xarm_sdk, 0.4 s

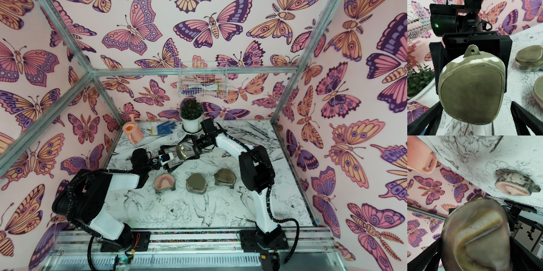R 371 60 163, -21 91 -36, -80 -37 -47, 89. L 358 91 146, 46 -88 -12, -80 -35 -50, 95. Camera -49 -48 798, 64 0 -77, -1 -100 -1
right.set_servo_cartesian([370.7, 60.3, 162.7, -127.2, 53.8, -18.8])
right.set_gripper_position(793)
left.set_servo_cartesian([358.3, 90.6, 146.2, -103.4, -59.3, -141.1])
left.set_gripper_position(846)

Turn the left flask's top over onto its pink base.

right.set_servo_cartesian([370.8, 60.4, 162.9, -127.0, 53.8, -18.6])
right.set_gripper_position(532)
left.set_servo_cartesian([362.1, 89.2, 157.9, -101.9, -59.4, -141.8])
left.set_gripper_position(850)
